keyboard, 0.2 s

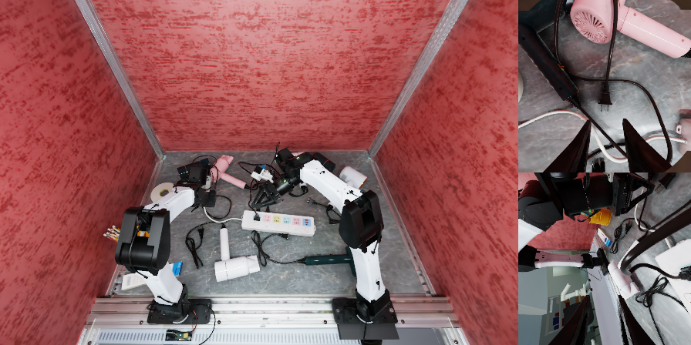R -6 670 389, -80 44 -41, 31 88 36, 36. L -219 810 490, 4 91 42, 100 -1 -7, 45. Camera 877, 0 78 62, 100 0 0

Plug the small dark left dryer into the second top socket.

L> a2 f12 w6 e2
